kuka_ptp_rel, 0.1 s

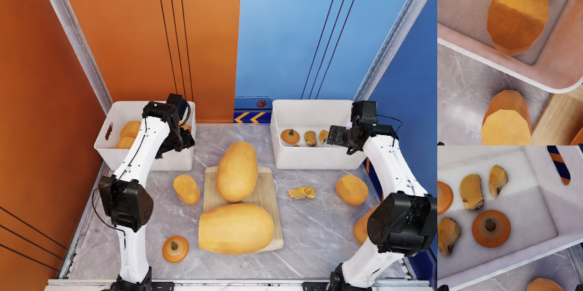R joints -8 100 94 -46 10 7, 452 -400 223, 59 -26 -76, -34 -94 6, 93. L joints -14 116 124 -85 -8 -38, 417 221 208, 27 7 -96, 41 -91 5, 93. Camera -129 57 873, 65 1 -76, 0 -100 -1

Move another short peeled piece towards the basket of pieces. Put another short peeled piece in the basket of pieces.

R: PTP_REL {A1 -0.35, A2 -1.67, A3 -1.23, A4 -0.71, A5 0.10, A6 0.46}
R: GRIP(93.2)
L: PTP_REL {A1 -0.52, A2 -0.67, A3 -1.49, A4 0.36, A5 0.15, A6 -1.81}
L: GRIP(93.2)
